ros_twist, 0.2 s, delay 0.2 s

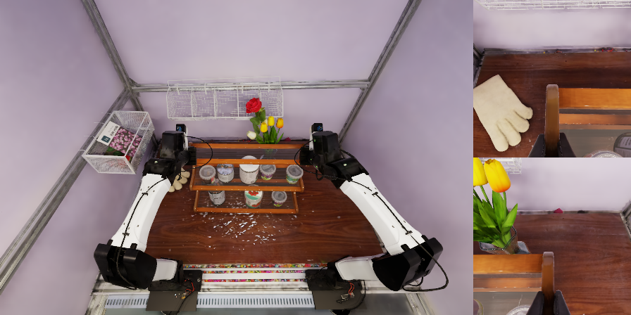R 395 -216 315, 83 -2 -56, -3 -100 0, 11. L 403 260 305, 80 -2 -60, -3 -100 0, 11. Camera -123 59 891, 64 1 -77, 0 -100 -1

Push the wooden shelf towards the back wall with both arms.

right_twist: {linear: {x: 0.005, y: -0.001, z: 0.012}, angular: {x: 0.00, y: -0.04, z: -0.01}}
right_gripper: {position: 0.044}
left_twist: {linear: {x: 0.005, y: -0.001, z: 0.010}, angular: {x: 0.00, y: -0.04, z: 0.00}}
left_gripper: {position: 0.044}
